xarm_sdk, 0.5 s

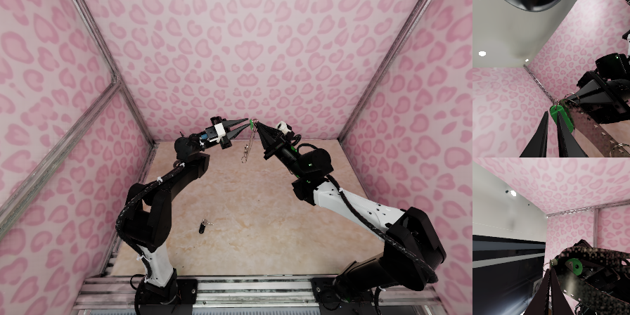R 370 -11 442, 52 70 49, 9 53 -85, 2. L 384 32 445, 5 -90 44, -68 -35 -64, 13. Camera -49 60 800, 64 0 -77, -1 -100 -1
right.set_servo_cartesian([370.4, -10.9, 442.1, -60.0, 12.2, -29.6])
right.set_gripper_position(14)
left.set_servo_cartesian([384.2, 32.4, 445.0, -55.7, -39.2, 160.1])
left.set_gripper_position(121)

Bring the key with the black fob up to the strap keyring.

right.set_servo_cartesian([371.7, -11.4, 442.2, -59.6, 12.3, -30.1])
right.set_gripper_position(0)
left.set_servo_cartesian([380.6, 33.6, 442.4, -55.9, -39.9, 159.6])
left.set_gripper_position(115)
